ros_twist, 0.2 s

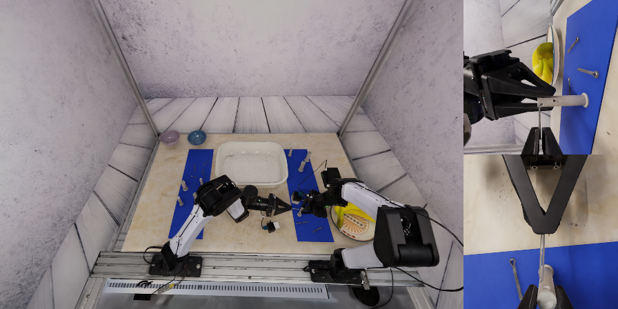R 226 -217 57, 6 46 -88, 99 -10 2, 13. L 230 -150 64, -10 -99 -3, 0 3 -100, 2. Camera -157 50 862, 65 6 -76, 4 -100 -4

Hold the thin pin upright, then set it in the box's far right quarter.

right_twist: {linear: {x: 0.000, y: 0.000, z: 0.000}, angular: {x: 0.00, y: 0.00, z: 0.00}}
right_gripper: {position: 0.000}
left_twist: {linear: {x: -0.001, y: 0.002, z: -0.001}, angular: {x: 0.00, y: 0.00, z: 0.00}}
left_gripper: {position: 0.000}
